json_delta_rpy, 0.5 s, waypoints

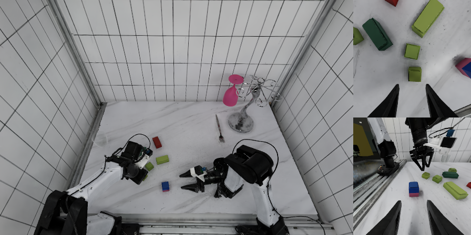R 200 22 59, -12 99 -10, 99 12 -1, 50. L 235 229 58, 26 -10 -96, -55 -83 -7, 49. Camera -119 47 893, 64 1 -76, 1 -100 0

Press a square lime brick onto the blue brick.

{"right": {"position": {"x": 0.0, "y": 0.0, "z": 0.1}, "rotation": {"roll": 0.0, "pitch": -0.1, "yaw": 0.0}, "grip": 0.53}, "left": {"position": {"x": 5.8, "y": -8.4, "z": 0.5}, "rotation": {"roll": -2.2, "pitch": -2.0, "yaw": -2.1}, "grip": 0.54}}
